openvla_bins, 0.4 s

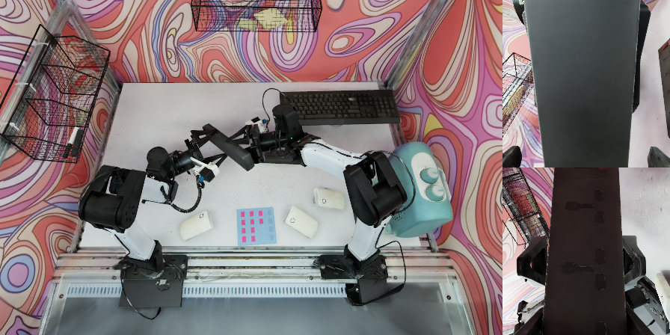R -55 -58 871, -97 16 18, 24 68 69, 56. L -99 -69 893, 88 -45 15, 23 68 70, 92. Camera 945, -1 -46 -89

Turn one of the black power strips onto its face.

128 128 129 128 129 128 42 132 126 129 128 128 128 255
